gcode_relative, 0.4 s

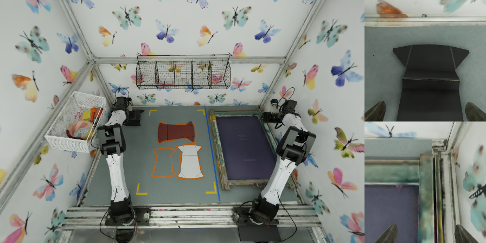R 560 -531 87, 67 1 -74, 1 -100 -1, 67. L 619 400 46, 62 0 -79, 0 -100 0, 92. Camera -112 48 870, 63 0 -78, -1 -100 0

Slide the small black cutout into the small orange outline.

T1 G91 G1 X0.0 Y0.0 Z0.0 A0.0 B0.0 C0.0 S66.5
T2 G91 G1 X0.3 Y2.5 Z0.2 A-0.1 B-0.2 C0.3 S93.8
